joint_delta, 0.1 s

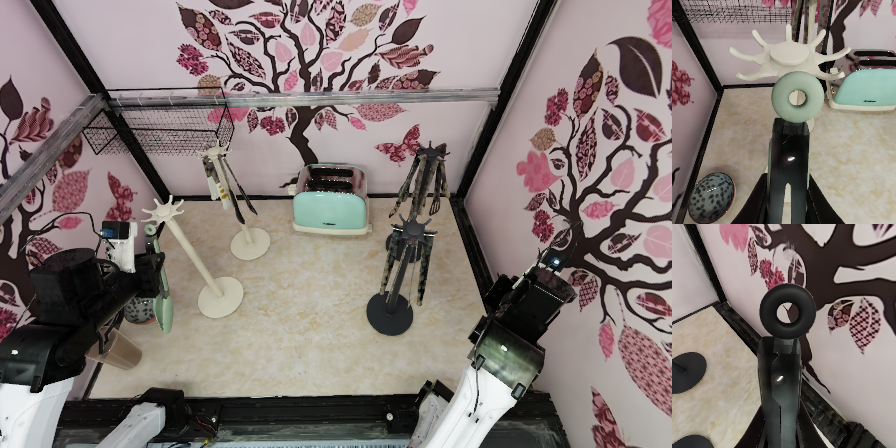R joints -43 43 66 -52 0 0, 174 -465 329, 64 -59 -48, -68 -74 0, 18. L joints -6 47 73 -54 -2 -1, 243 282 361, 89 -5 -45, -7 -100 -1, 24. Camera -108 -95 883, 64 0 -77, -2 -100 -2

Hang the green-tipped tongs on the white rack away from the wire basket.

R500500500500500500482 L503501491512501491476
